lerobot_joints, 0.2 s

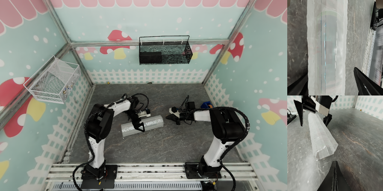R joints 2 110 48 -2 -62 -60, 339 -141 41, 16 89 -42, 98 -19 -2, 0. L joints -27 119 81 -58 37 44, 273 59 37, -34 -50 -80, -83 -23 50, 93. Camera -58 45 796, 63 0 -77, -1 -100 0
{"right_j1.pos": 2.0, "right_j2.pos": 110.2, "right_j3.pos": 48.3, "right_j4.pos": -1.6, "right_j5.pos": -62.3, "right_j6.pos": -59.6, "right_grip.pos": 0, "left_j1.pos": -26.9, "left_j2.pos": 118.7, "left_j3.pos": 80.8, "left_j4.pos": -58.2, "left_j5.pos": 36.7, "left_j6.pos": 43.8, "left_grip.pos": 99}

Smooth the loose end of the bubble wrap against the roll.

{"right_j1.pos": 2.0, "right_j2.pos": 110.2, "right_j3.pos": 48.3, "right_j4.pos": -1.6, "right_j5.pos": -62.3, "right_j6.pos": -59.6, "right_grip.pos": 17, "left_j1.pos": -25.6, "left_j2.pos": 118.2, "left_j3.pos": 89.2, "left_j4.pos": -63.3, "left_j5.pos": 36.0, "left_j6.pos": 45.3, "left_grip.pos": 100}
